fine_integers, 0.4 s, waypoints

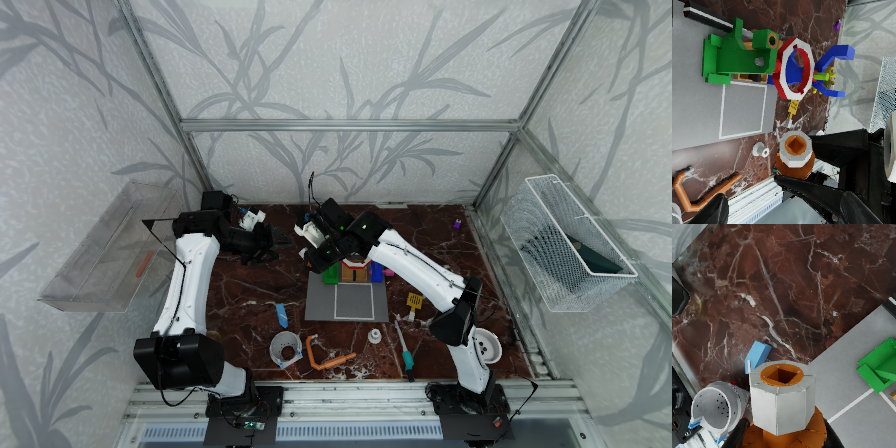R 291 122 248, 17 53 -83, 72 -64 -26, 37. L 302 200 297, 25 -73 -64, 12 -63 77, 62. Camera -111 61 894, 64 -1 -77, -1 -100 0
29054,12236,24799,-24474,-9946,-5094,3743,30153,20034,29749,22568,2699,2221,6197

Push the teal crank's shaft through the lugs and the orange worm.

32384,-3804,31643,-23238,-9871,-7456,0,28688,7701,21237,27224,5163,999,6268
